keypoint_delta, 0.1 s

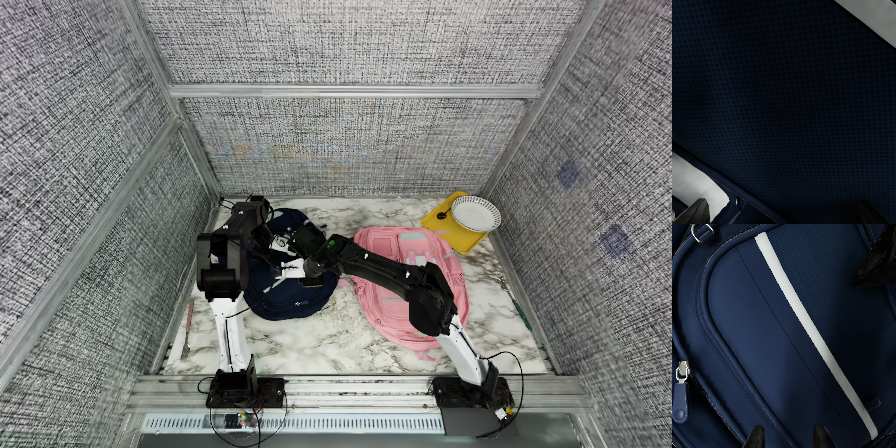R -104 774 431, -41 89 22, -14 -30 94, 26. L -217 842 550, 19 98 3, -23 7 -97, 76. Camera 886, 0 77 64, 100 0 0

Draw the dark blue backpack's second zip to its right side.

R500514480524509471517517481 L505527496505491479512503487
